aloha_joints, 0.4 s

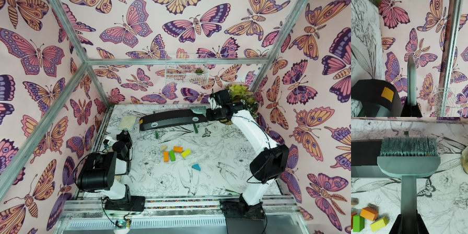R joints 21 105 103 -54 -3 10, 437 -131 237, 50 25 -83, 24 -96 -14, 19. L joints 7 89 11 76 -6 -90, 361 369 165, 97 23 -2, 2 0 100, 3. Camera -118 43 898, 63 3 -77, 5 -100 1
[0.129, 1.546, 0.197, 1.323, -0.103, -1.563, 0.03, 0.363, 1.830, 1.801, -0.949, -0.047, 0.172, 0.20]

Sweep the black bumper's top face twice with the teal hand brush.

[0.129, 1.546, 0.197, 1.323, -0.103, -1.563, 0.00, 0.343, 2.022, 2.134, -1.269, -0.113, 0.178, 0.00]
